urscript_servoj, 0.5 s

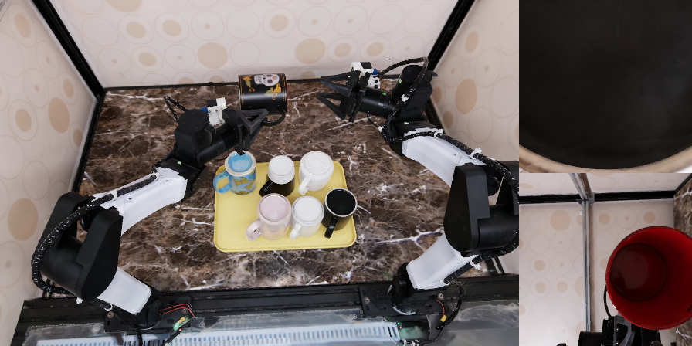R joints 3 94 60 35 -62 93, 422 -135 296, 42 91 1, -3 3 -100, 46. L joints -29 91 51 35 25 -92, 381 11 257, 58 -81 -7, 10 -2 100, 14. Camera -111 33 837, 51 -1 -86, -5 -100 -2
servoj([0.0543, 1.6468, 1.0546, 0.6146, -1.0858, 1.6207]) # right
rq_move(128) # right
servoj([-0.5080, 1.5843, 0.8951, 0.6085, 0.4394, -1.6046]) # left
rq_move(216) # left

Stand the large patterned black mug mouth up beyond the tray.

servoj([0.1250, 1.6979, 1.0916, 0.6320, -0.9796, 1.6114]) # right
rq_move(130) # right
servoj([-0.5082, 1.5823, 0.8940, 0.6060, 0.4389, -1.6040]) # left
rq_move(255) # left
